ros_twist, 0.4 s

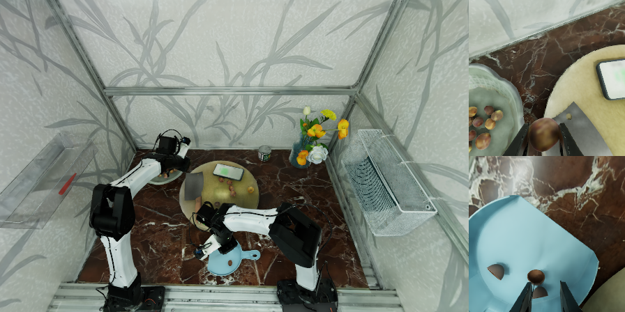R 158 -6 43, -8 10 -99, 85 53 -1, 30. L 527 160 140, 60 -27 -76, -44 -90 -3, 30. Camera -112 -62 888, 67 -1 -75, -3 -100 -2

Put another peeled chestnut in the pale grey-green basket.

right_twist: {linear: {x: 0.000, y: 0.000, z: 0.000}, angular: {x: 0.00, y: 0.00, z: 0.00}}
right_gripper: {position: 0.029}
left_twist: {linear: {x: 0.088, y: 0.107, z: -0.021}, angular: {x: -0.07, y: -0.16, z: 0.07}}
left_gripper: {position: 0.025}
